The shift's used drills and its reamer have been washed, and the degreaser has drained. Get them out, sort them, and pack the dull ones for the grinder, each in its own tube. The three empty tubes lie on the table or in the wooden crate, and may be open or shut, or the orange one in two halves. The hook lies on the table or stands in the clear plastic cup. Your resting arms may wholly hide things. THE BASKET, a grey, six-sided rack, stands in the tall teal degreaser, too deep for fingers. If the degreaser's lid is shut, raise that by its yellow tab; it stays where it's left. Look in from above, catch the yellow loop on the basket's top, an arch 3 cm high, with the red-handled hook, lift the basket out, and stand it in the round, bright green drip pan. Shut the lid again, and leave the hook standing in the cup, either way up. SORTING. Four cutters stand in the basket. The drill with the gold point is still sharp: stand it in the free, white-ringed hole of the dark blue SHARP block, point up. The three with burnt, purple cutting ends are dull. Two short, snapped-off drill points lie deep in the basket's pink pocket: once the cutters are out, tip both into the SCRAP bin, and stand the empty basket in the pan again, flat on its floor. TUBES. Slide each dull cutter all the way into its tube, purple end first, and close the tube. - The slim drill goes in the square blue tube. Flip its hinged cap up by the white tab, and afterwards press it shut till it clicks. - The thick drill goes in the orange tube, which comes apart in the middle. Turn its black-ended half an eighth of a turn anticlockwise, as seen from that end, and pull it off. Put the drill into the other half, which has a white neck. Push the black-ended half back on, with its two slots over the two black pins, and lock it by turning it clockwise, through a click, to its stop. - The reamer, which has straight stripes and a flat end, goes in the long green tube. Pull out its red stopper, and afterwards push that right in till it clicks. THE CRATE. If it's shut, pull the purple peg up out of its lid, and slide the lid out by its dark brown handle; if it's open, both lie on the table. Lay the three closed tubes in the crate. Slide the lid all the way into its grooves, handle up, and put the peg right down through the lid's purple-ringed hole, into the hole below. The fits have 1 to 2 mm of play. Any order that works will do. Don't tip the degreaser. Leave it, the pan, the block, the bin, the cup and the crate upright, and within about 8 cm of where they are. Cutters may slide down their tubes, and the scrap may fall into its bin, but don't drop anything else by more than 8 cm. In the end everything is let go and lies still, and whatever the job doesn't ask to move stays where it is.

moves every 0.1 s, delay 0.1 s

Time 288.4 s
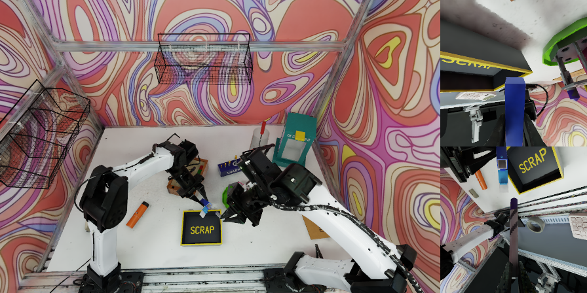C551 R503652309435576491567551446008 L489690339556572459573481566016

R488497519508501506492 L501475492501500495490
R489495517508500506492 L500482493
R490493516508500506492 L499491495
R491493515508500505492 L499498497
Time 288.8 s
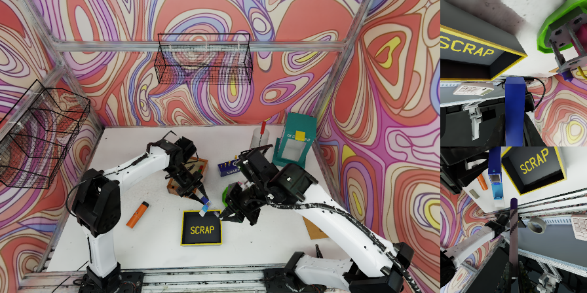C551 R502653311435575491566551445008 L489684338560570460571476566016

R491493515508500505492
R491493515509500505492
R492493513508500505492
R494495510507501503492
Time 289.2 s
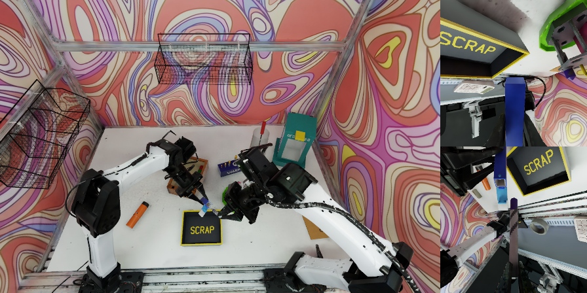C551 R501652312433574493565555447008 L489684337560570460571477566016

R497497508505501502492
R499499505503501501492
R500500502
hold
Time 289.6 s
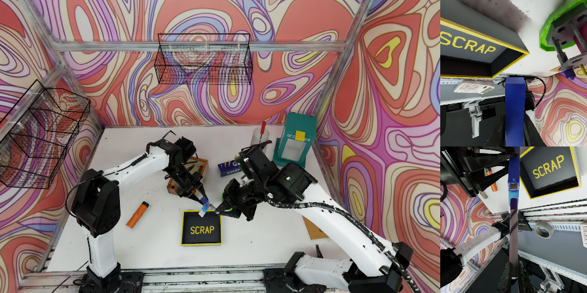C551 R500651314431572496564558449008 L489684337560570460571477566016

hold
hold
hold
hold
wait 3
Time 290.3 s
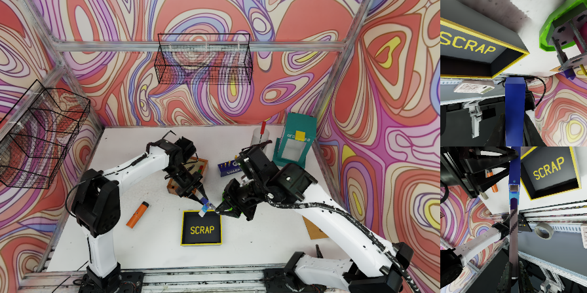C551 R500651314431572497564558450008 L489684337560570460571477566016

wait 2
R499503501
R497505502499501498492
R496506504
R494506505
R493508507
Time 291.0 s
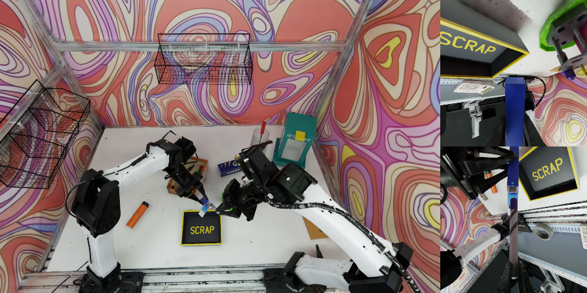C551 R500652315432573497564558449008 L489684337560570460571477566016

R492509507500501498492
R493507505
R494504504
R495502502
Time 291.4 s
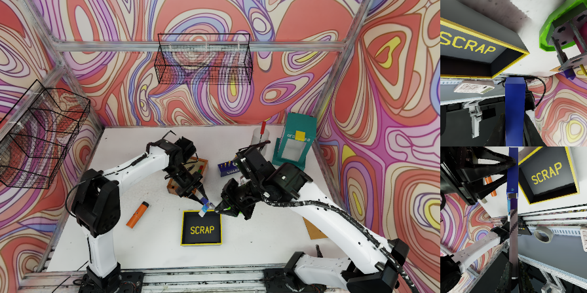C551 R499654316433574498564557449008 L489684337560570460571477566016

R496502501
R496502501
R496502501
R496502501
R497501500
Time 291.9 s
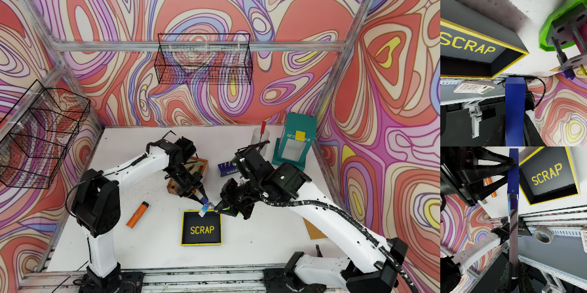C551 R498654317433574498564556448008 L489684337560570460571477566016

hold
hold
hold
hold
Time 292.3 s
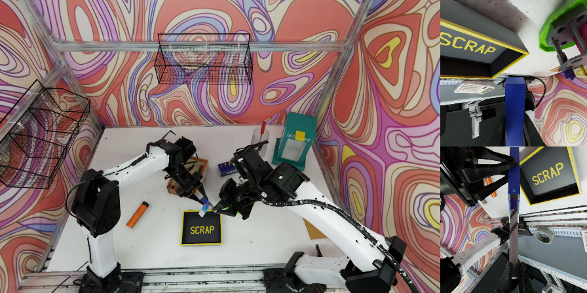C551 R498654317433574498564557448008 L489684337559570460571477566016

R499503502
R498507504
R496510506
R496513508
R494515511
R494518514
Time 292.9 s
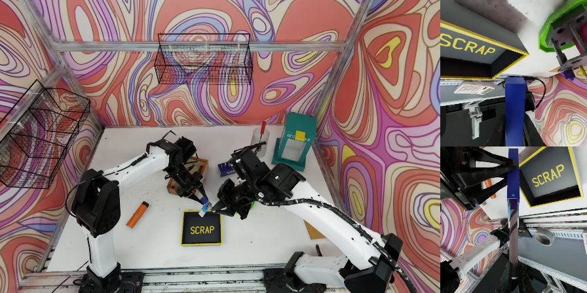C551 R496659319433575498565556448008 L489684338559570460572477566016

R493519514
R494518513
R495515511
R497510507 L501498499
